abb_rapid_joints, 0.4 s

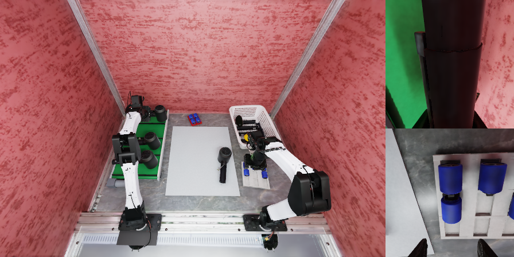R joints 8 87 63 -65 -1 16, 253 -268 93, 1 0 -100, -14 -99 0, 45. L joints 8 139 126 -35 8 -84, 629 359 118, 68 -6 -73, 73 -2 68, 35. Camera -119 57 893, 63 0 -78, 0 -100 1
T_ROB_R: MoveAbsJ [8.0,86.8,62.5,-65.3,-0.6,15.8], vmax, fine, tool0;
T_ROB_R: g_MoveTo 45.4;
T_ROB_L: MoveAbsJ [7.5,138.7,125.7,-34.8,8.4,-83.7], vmax, fine, tool0;
T_ROB_L: g_MoveTo 35.2;

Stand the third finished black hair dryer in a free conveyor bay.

T_ROB_R: g_MoveTo 45.1;
T_ROB_L: MoveAbsJ [7.5,138.7,124.9,-28.3,6.7,-85.6], vmax, fine, tool0;
T_ROB_L: g_MoveTo 0.0;
